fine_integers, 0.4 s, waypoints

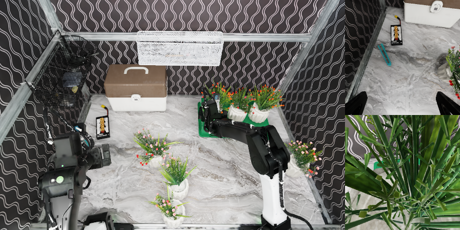R 551 -150 95, 84 -20 -51, -22 -98 2, 91. L 215 344 261, 70 13 -71, 18 -98 0, 100. Camera -129 61 894, 63 0 -77, 1 -100 1
55134,-14973,9454,26085,-2749,14832,9143,21489,34352,26072,-28306,-2581,-11709,9964

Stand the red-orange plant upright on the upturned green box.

55577,-15417,9579,25733,-3070,15242,8530,21485,34352,26063,-28308,-2593,-11714,9998
